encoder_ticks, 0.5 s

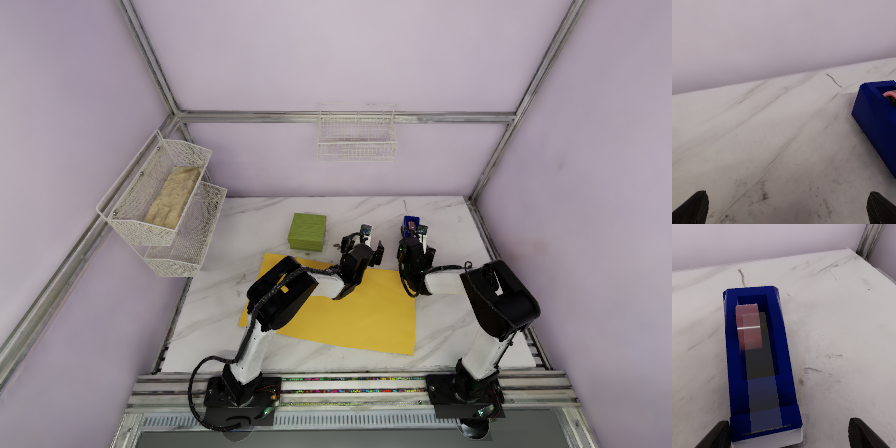R joints 22 102 43 25 38 19, 431 -241 76, 83 -34 -45, -34 -94 7, 70. L joints -47 122 67 38 -28 -7, 439 -56 104, 91 -30 -27, -32 -95 -1, 92. Camera -122 60 885, 63 -1 -78, -1 -100 1
2300,3213,2539,2333,2484,2265,70,1515,3441,2811,2482,1730,1964,92

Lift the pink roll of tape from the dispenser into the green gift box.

2246,3198,2824,1891,2324,2305,70,1515,3441,2811,2482,1730,1964,92
